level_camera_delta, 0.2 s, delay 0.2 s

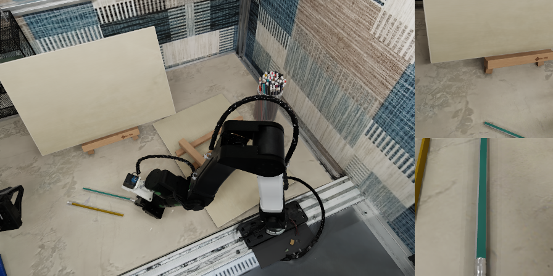R -205 848 382, -76 62 20, 25 -1 97, 19. L -425 602 290, 0 44 90, 98 -17 8, 21. Camera 863, 0 81 59, 100 0 0

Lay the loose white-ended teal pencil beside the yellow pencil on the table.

R519400479497497490501 L500500500500500500499
